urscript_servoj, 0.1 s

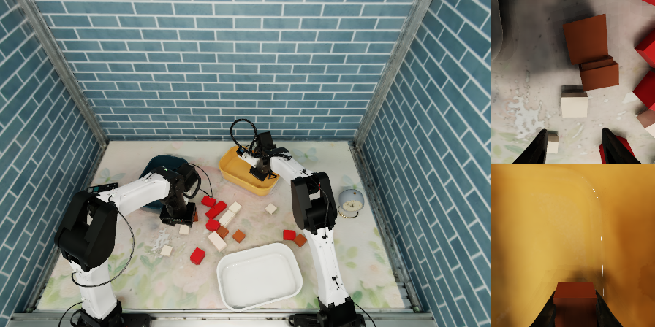R joints 18 139 112 -32 -2 -41, 557 -117 34, 47 19 -86, 78 -55 31, 30. L joints -27 110 78 -59 1 -23, 302 147 59, -2 0 -100, -8 -100 0, 54. Camera -133 -62 901, 64 -1 -77, 0 -100 1
servoj([0.3145, 2.4251, 1.9533, -0.5560, -0.0294, -0.7126]) # right
rq_move(172) # right
servoj([-0.4718, 1.9150, 1.3552, -1.0329, 0.0125, -0.3994]) # left
rq_move(107) # left

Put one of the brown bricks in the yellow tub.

servoj([0.3059, 2.4183, 1.9443, -0.5449, -0.0348, -0.7249]) # right
rq_move(212) # right
servoj([-0.4718, 1.9150, 1.3552, -1.0331, 0.0115, -0.3994]) # left
rq_move(108) # left
